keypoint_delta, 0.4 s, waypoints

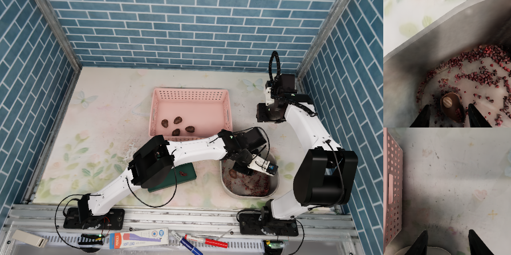R 299 729 509, -1 89 45, 100 0 2, 48. L 260 830 335, 56 83 -3, -45 27 -85, 45. Camera 877, 2 85 53, 100 -2 0

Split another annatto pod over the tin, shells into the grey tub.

R500500500504500500496500500 L462416528484507494487512505
